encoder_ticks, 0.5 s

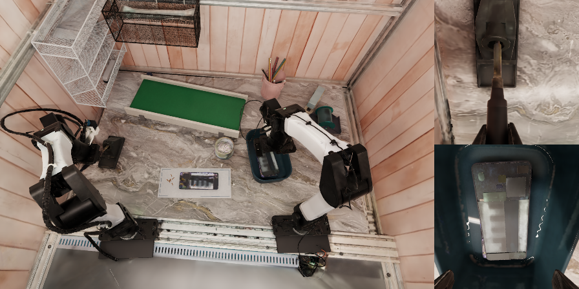R joints 20 90 64 -65 1 14, 248 -216 98, -1 -1 -100, 11 -99 0, 93. L joints 33 82 60 -59 9 41, 237 431 114, 19 -5 -98, -14 -99 2, 19. Camera -151 0 942, 46 -2 -89, -3 -100 0
2276,3067,2782,1305,2056,2203,93,2425,2978,2727,1372,2149,2509,19

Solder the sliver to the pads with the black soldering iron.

2276,3067,2782,1305,2056,2203,93,2415,3001,2725,1398,2149,2491,0
